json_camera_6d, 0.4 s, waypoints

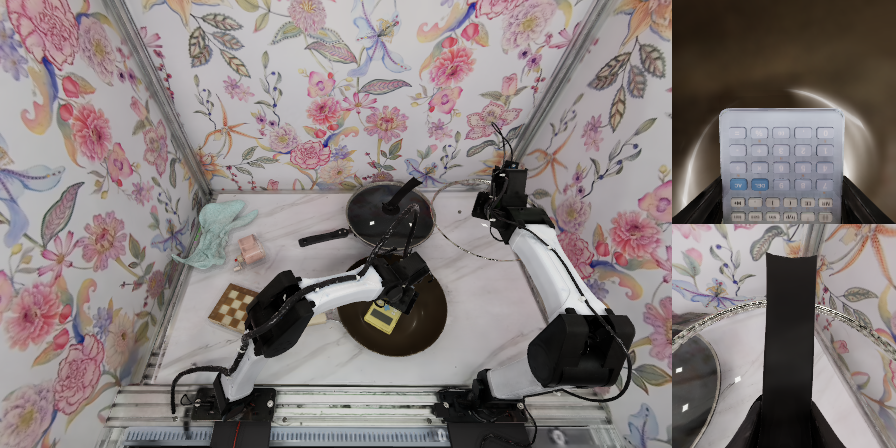R 421 -52 820, 35 -19 92, 92 27 -30, 33. L 166 204 872, 24 33 91, 84 40 -37, 80. Camera 885, -1 -63 -77
{"right": {"position": [0.421, -0.052, 0.820], "rotation": [0.190, -0.945, -0.265, 0.917, 0.267, -0.295], "gripper": 0.033}, "left": {"position": [0.166, 0.204, 0.872], "rotation": [0.483, -0.856, 0.184, 0.841, 0.395, -0.369], "gripper": 0.080}}

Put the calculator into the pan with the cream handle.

{"right": {"position": [0.421, -0.053, 0.820], "rotation": [0.190, -0.945, -0.266, 0.917, 0.267, -0.295], "gripper": 0.000}, "left": {"position": [0.164, 0.221, 0.904], "rotation": [0.495, -0.850, 0.181, 0.840, 0.415, -0.348], "gripper": 0.039}}
